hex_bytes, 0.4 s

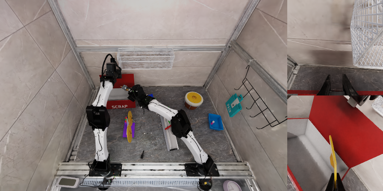R -114 705 633, -52 37 77, 60 -49 64, 3. L -225 616 759, -6 46 89, 100 0 6, 20. Camera 901, 0 77 64, 100 0 0

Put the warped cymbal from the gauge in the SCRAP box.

70F76E8758387B77FBFFF8007F9800800800800CEB
